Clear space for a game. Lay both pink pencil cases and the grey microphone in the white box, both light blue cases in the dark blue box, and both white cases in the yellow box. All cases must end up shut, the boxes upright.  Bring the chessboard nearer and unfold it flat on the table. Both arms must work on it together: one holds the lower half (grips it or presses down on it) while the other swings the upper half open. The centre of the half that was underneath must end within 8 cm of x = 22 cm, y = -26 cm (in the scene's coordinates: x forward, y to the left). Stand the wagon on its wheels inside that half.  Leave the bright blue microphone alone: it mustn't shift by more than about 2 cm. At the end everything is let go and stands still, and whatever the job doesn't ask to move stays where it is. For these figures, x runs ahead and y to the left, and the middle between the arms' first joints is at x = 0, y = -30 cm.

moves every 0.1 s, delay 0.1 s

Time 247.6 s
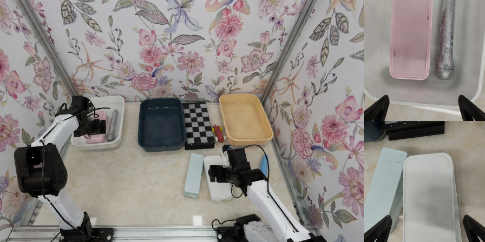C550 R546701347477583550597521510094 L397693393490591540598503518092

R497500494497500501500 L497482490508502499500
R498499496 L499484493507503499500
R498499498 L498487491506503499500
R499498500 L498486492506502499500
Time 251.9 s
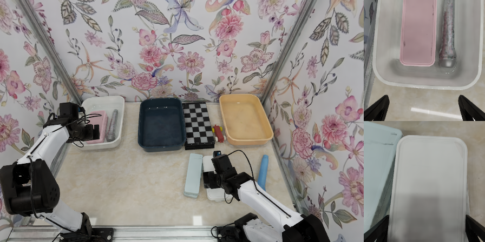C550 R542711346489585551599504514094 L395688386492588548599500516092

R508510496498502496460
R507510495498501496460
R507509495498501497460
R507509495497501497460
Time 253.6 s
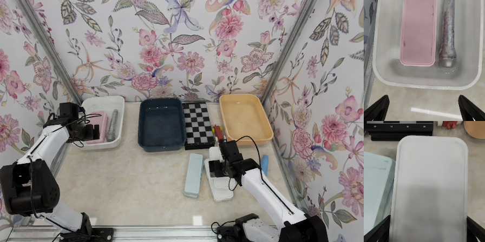C550 R548699353494587549599501511090 L395688386492588548599500516092

R499495503
R500498501
hold
hold
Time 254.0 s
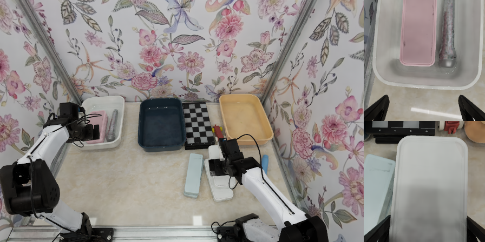C550 R548698353493587549599501512090 L395688386492588548599500516092

hold
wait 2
R504489508
R508478515
R513473526
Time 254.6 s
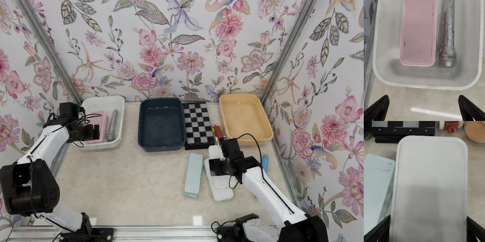C550 R549696355493587549599502511090 L395688386492588548599500516092

R515476530
R516486530499499500490
R515492530
R515493531
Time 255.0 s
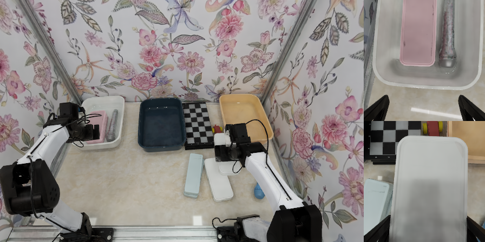C550 R555688367495586550600501508090 L395688386492588548599500516092

R515492534
R516492535500498500490
R515493535
R515494535
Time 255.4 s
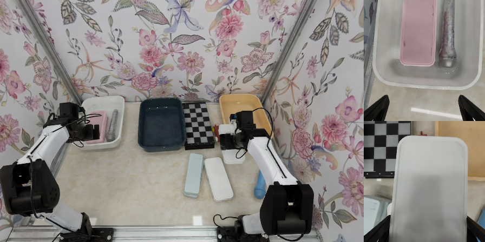C550 R562685379495586550600501508090 L395688386492588548599500516092

R516494534500499501490
R516494534
R516494534
R515495535499499501490
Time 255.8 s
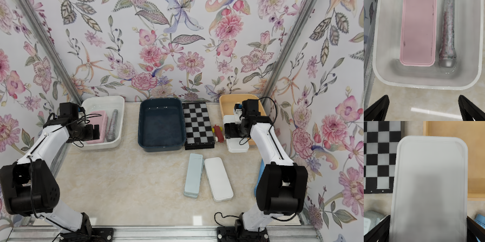C550 R568683392496586551600501506090 L395688386492588548599500516092

R515496534
R515497533498500501490
R516497532
R516499533
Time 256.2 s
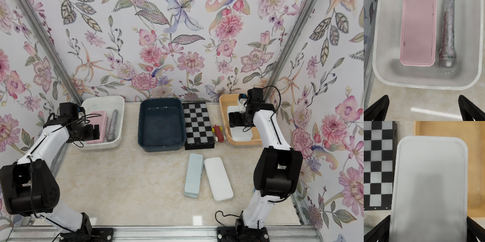C550 R575680405497586552600501505090 L395688386492588548599500516092

R516501532
R515508531497500501490
R515513530496500501490
R513523528496500502490
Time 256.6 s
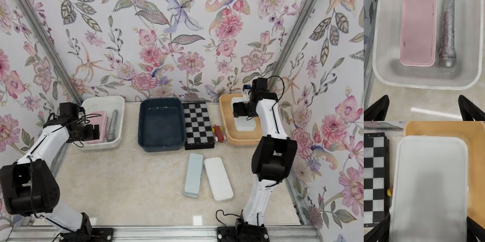C550 R581679417498585552600500504090 L395688386492588548599500516092

R513529526496500502490
R510538521496500502490
R508541519497500502490
R505543516
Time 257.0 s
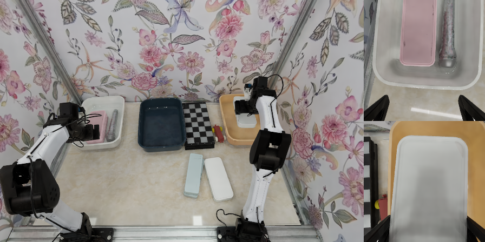C550 R586689425498587549600501503090 L395688386492588548599500516092

R504543517
R504544514
R502546510
R501540507501500501490
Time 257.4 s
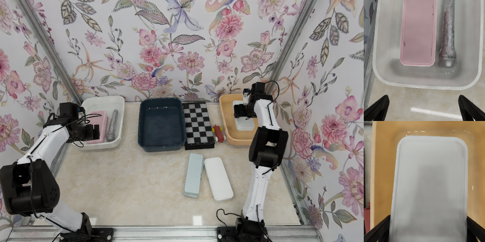C550 R588699428498587549600501502090 L395688386492588548599500516092

R499536507
R499531506
R499529505
R499529503
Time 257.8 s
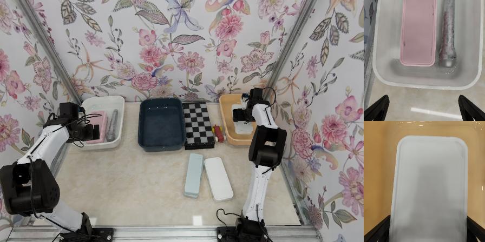C550 R588706429498586550600501502090 L395688386492588548599500516092

R498527501
R498525500
R498523500
R498524499
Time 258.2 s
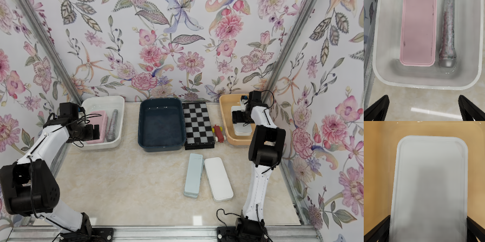C550 R588710430498586551600501502090 L395688386492588548599500516092

R498525498
R497525497
R497522497
R498519498
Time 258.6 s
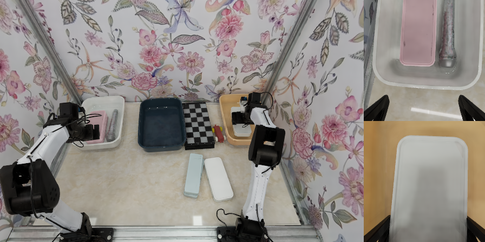C550 R588712430498586551600501502090 L395688386492588548599500516092

R498517498
R497516497
R497516497
R497515497
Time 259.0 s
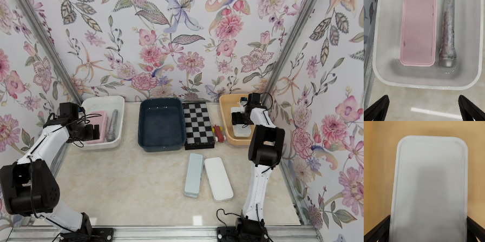C550 R588713430498586551600501502090 L395688386492588548599500516092

R498514497498500501514
R498510497498500501505
R499505499
hold
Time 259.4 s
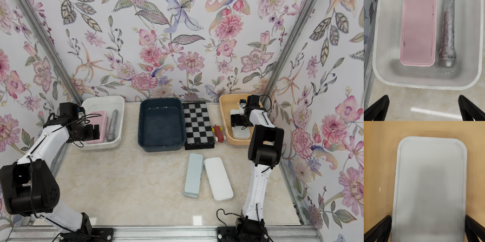C550 R588716430497586550600501503093 L395688386492588548599500516092

hold
R499501498
hold
R499501498
R499501498
R499501498
R499501499
R499501499
R500501499
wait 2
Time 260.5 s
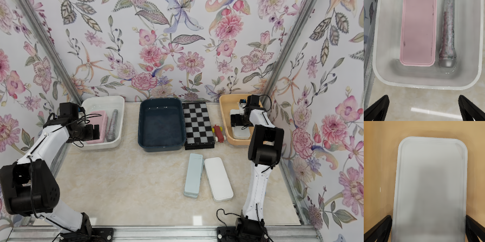C550 R588717430497587550600502503093 L395688386492588548599500516092

hold
hold
hold
R500498501
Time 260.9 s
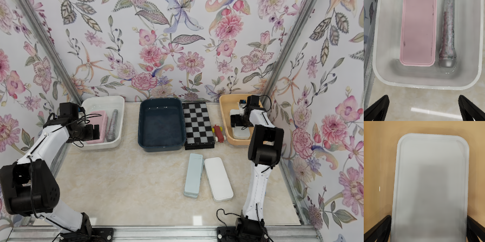C550 R588717429497587549600502503093 L395688386492588548599500516092

R500498501
R500485497
R501471493
R497460488
R494448485
R490442480505499500500
R487445473505499501500
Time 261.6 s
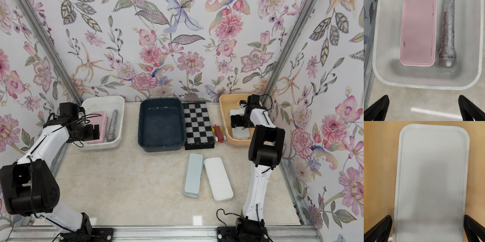C550 R587711425497588547600502503093 L395688386492588548599500516092

R483459464504499502500
R479471462502498503500
R476478462502498503500
R475477467504497503500
